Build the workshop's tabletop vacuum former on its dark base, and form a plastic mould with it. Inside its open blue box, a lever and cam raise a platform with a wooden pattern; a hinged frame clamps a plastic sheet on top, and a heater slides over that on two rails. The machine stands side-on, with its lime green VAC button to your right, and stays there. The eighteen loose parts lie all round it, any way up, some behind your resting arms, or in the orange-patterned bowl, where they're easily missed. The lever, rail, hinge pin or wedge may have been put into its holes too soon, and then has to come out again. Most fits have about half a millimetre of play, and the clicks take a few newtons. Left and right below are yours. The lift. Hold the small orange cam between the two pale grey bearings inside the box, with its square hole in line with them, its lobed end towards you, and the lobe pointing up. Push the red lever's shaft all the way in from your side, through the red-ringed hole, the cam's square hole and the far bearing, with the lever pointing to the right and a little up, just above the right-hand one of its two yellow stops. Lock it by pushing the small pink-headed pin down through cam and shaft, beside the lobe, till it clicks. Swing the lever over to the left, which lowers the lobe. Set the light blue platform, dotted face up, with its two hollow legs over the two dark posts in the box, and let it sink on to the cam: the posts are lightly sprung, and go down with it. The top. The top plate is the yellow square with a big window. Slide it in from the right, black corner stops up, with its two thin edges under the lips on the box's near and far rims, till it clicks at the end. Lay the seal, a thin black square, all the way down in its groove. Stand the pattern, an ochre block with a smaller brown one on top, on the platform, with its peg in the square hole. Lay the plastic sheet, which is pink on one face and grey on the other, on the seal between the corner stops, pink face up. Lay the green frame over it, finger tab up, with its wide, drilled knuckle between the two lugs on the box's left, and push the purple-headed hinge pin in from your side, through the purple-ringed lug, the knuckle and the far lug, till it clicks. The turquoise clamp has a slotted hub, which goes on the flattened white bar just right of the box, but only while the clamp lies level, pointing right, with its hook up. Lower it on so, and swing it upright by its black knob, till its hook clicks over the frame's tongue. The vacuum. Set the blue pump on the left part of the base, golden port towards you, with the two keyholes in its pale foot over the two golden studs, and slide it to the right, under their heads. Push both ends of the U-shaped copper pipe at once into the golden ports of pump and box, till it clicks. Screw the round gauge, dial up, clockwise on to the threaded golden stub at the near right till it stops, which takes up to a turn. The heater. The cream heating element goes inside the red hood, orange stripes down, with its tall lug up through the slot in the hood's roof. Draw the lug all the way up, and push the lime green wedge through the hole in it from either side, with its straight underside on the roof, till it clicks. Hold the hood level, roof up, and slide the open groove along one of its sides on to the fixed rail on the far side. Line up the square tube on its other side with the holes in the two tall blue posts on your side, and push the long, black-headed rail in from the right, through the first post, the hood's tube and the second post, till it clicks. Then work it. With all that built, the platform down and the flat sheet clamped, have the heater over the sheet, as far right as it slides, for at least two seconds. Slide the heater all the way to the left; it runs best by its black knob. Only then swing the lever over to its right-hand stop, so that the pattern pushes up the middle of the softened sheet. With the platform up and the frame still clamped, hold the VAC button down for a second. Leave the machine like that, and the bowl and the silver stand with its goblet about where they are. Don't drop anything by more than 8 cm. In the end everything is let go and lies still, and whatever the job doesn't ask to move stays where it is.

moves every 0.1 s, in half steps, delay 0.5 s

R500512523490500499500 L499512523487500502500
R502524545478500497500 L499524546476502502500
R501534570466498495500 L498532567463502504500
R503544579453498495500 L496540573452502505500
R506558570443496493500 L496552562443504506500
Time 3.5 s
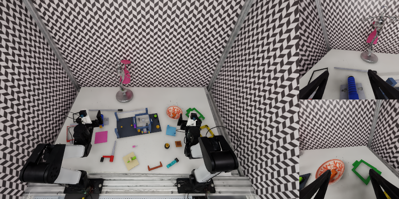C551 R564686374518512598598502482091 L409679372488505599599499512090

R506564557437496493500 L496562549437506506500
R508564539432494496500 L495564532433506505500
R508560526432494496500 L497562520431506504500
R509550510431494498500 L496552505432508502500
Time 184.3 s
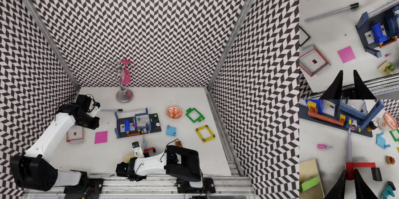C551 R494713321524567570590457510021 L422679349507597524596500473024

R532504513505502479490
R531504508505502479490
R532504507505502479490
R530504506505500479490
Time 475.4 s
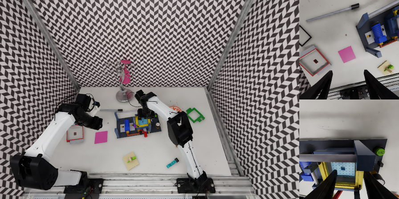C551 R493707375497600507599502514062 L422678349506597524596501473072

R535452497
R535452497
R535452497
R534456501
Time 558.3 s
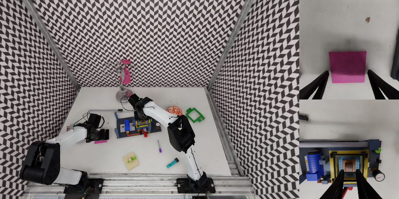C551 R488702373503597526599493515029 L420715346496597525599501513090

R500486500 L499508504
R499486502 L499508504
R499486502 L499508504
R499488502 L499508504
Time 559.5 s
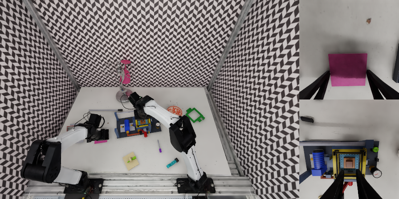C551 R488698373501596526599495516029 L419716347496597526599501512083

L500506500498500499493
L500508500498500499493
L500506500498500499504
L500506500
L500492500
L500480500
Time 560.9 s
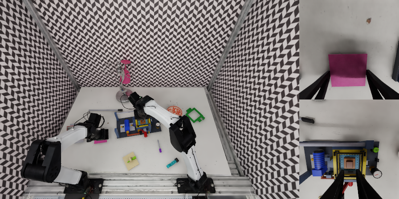C551 R488698373501596527599495515029 L419716347496597524599501512082

L504458506
L503464503
L503468503
L502470505
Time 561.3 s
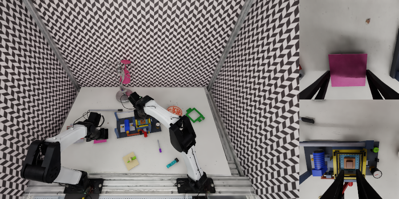C551 R488698373501596527599495515029 L419714346496597522599502512082

L504470508507500498500
L504470508507500498500
L504474508507500498500
L503484503
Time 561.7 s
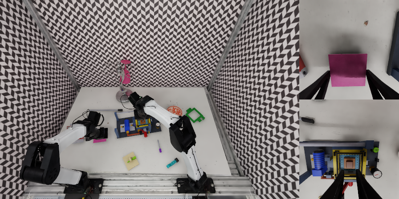C551 R488698373501596527599495515029 L419712346496597522599502512082

L503496499
hold
hold
hold
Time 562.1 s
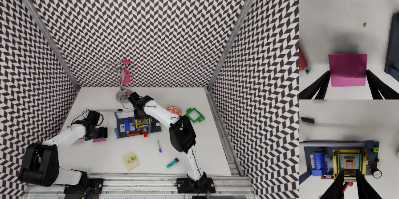C551 R488698373501596527599495515029 L419709347496597524599501512082

hold
R521494513501498498500 L508482513
R541488529501496496500 L516462527
R564482541501492496500 L526444536
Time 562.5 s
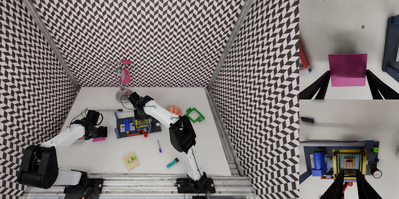C551 R488698373501596527599495515029 L419708347496597525599501512082

R574476544501488496500 L531442534
R571470539501486496500 L529452520490498503500
R568468530501482496500 L532456513489498502500
R567464527501482498500 L532456513488496504500
R571460526503480499500 L533454514488496504500
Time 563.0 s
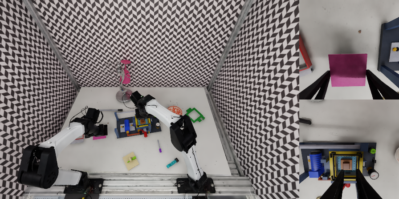C551 R492698376502596527599494515029 L421703350497596527599500512082

R549460517504484499500 L519474506489496507500
R550460515504484499500 L526488509489496507500
R554466514504482499500 L536496512489496509500
R566472516503482499500 L552492528491496508500
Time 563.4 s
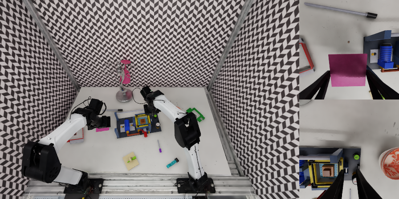C551 R505698384505596526598490518029 L427691357499596529599497511082

R553474512504486499500 L537496523494496506500
R557474511504486499500 L538502519495494509500
R557474511506484500500 L542508519493494508500
R566472516506482500500 L561510527495496509500
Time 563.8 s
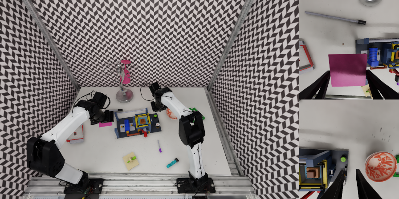C551 R516696388505596527597488523029 L434684361500596527599497512082

R550470515508486501500 L543512521496496507500
R553472512508484501500 L543514517495494509500
R554472508508482501500 L548514514497494509500
R566472510509482499500 L565516520497494509500
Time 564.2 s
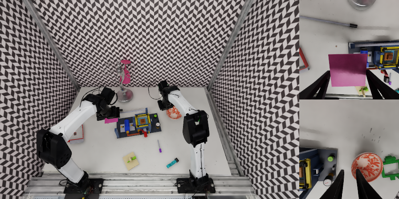C551 R528697391507596526595486527029 L443681366500597526599497512082

R551470511508486501500 L547520512497496508500
R554472508509486499500 L544524509497494509500
R556474504509482499500 L546524507497494509500
R564474503509480499500 L565524514499494508500
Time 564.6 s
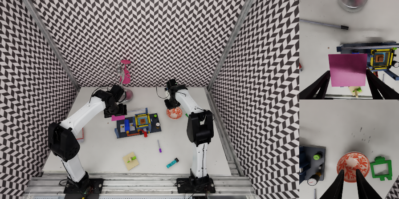C551 R539697393508596526594484531029 L453681370500597525599497512082

R551470505511484499500 L551526507499496508500
R554474504511484499500 L547534499499496510500
R553478499511482499500 L546536497498494512500
R564480499510482497500 L561538500499496510500
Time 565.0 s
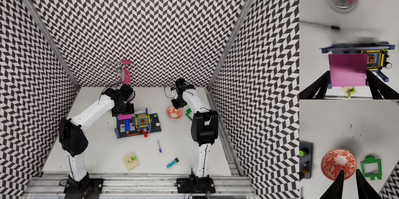C551 R550697394509596527592482535029 L463681372500597525599497513082

R551478500509486499500 L547536497499496510500
R552482501511486498500 L539538492499496510500
R552490497511482498500 L530538491499494510500
R562496492511480498500 L540540495501496511500
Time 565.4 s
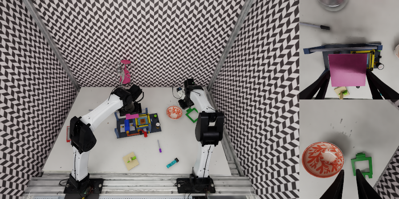C551 R562697393509596528590480539029 L474683373500597525599496513082

R547488499511484498500 L531538496501496511500
R542488500511486498500 L516544497501496511500
R533488503511484498500 L498546499501496511500
R530492498511484498500 L492548504501496511500
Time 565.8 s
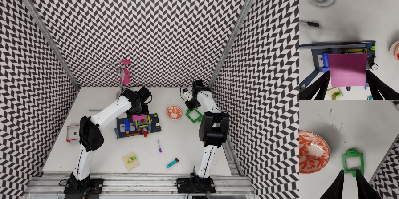C551 R573698392510595529588477543029 L484686372501597525599496513082

R532490498511488499500 L493550502501498511500
R521484501511490499500 L497540503501498509500
R507486511513492500500 L496536505501500509500
R495490515510492501500 L497532503501500509500
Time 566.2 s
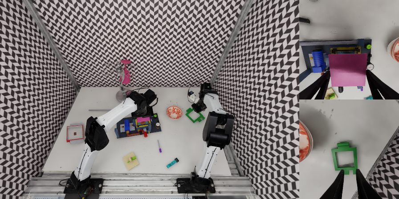C551 R584701390511595530585475547029 L491688371501597526599496513082

R493494514509492503500 L495532502501500509500
R494494517509494503500 L493534502501500511500
R495500515508496503500 L492534499501500511500
R496506511505496504500 L492532499501500511500
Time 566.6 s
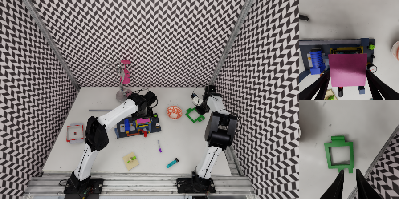C551 R590704388512595530583474549029 L490692371499597525599497515082

R495504509505496504500 L492536499501500511500
R494504506502496505500 L494532500499500508500
R492504504 L497524503
R492502506 L496518505
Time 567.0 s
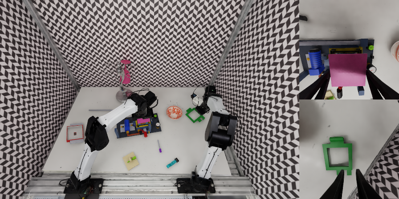C551 R590705389512594533582472550029 L491692371500597525599496515082

R492502506 L497516503
R492502506 L495516502
R492502504 L495516502
R494502504 L495516502
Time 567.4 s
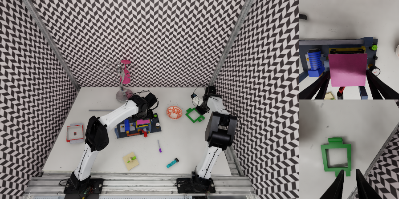C551 R591705390512593534581471550029 L490695370497597525599499514082

R497502503 L496514501
L496508501
L496502501
hold
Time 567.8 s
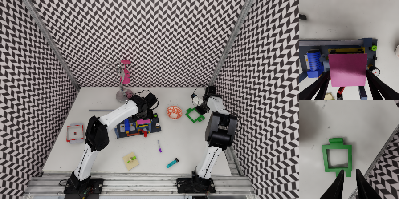C551 R590705390511593535581471551029 L490695371498597526599499514082

hold
hold
hold
hold
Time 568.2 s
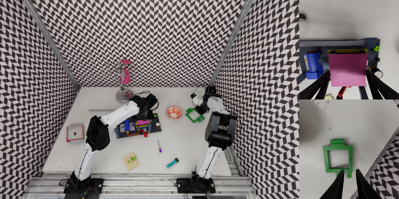C551 R589705390510593535581472551029 L490697371496597525599500515082

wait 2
L500500500
L500502500
L500504500
L501502503
L503502503
L503502503
L503504503
L501506503
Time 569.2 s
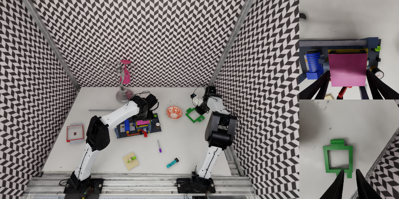C551 R589705390509593535581472551029 L490698371495597525599501515082

L502506501
L502506501
L501504504
L497502508503498499500
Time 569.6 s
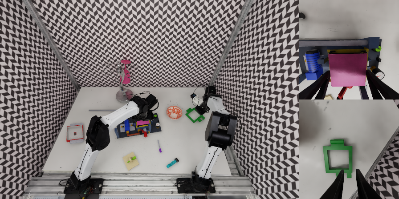C551 R589705390510593535581472551029 L490698371495597525599501515082

L500502506
L501504503
hold
hold
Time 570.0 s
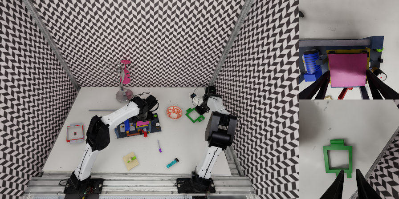C551 R589705390510593535581472551029 L490700370495597525599501515082

hold
hold
R504504501 L501500504
R507510504501502498500 L500500506
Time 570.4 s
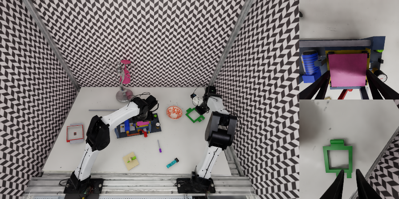C551 R589705390510593535581472551029 L490700371495597525599501515082

R504520508 L501500504
R502528511 L501500504
R501534511 L501500504501500498514
R499538510 L501500504503500499509
R499540508 L501498504501500498506
R500542506 L499494504
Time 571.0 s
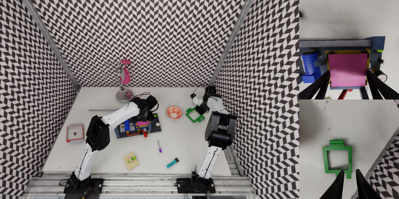C551 R590706391510593535581472551029 L490700371495597525599501515082

R499536504 L499488502
R496532501 L500482500
R495528496 L500470500
R495528496 L502458501
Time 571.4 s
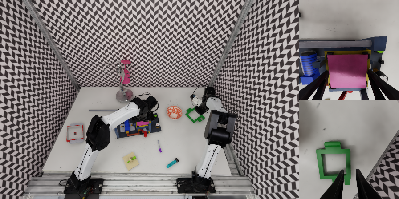C551 R591710393511593536581471551029 L490701371495597526599501515089

R494526494 L503452497
R493524489 L503452492
R491518489495500502492 L499468489
R491516489495500502492 L498484487494502504500
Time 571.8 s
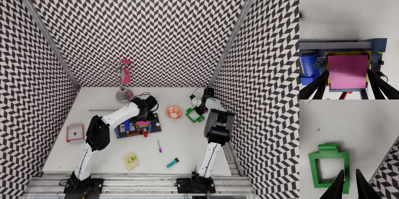C551 R591714395511592537581470551029 L490701371496596526599501515089

R492516487495500502495 L496500486494502504500
R492516487 L499502489494502504500
R491514489 L501504492
R494508494 L501504492
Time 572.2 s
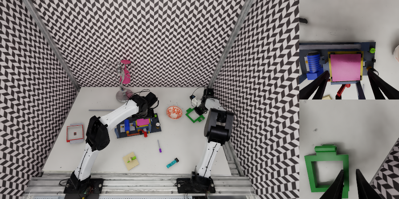C551 R592715396511592537581470550027 L491694373498596528599498515089

R494504498499500502494 L500502494
R496502499499500502494 L501502496
R497502497
hold
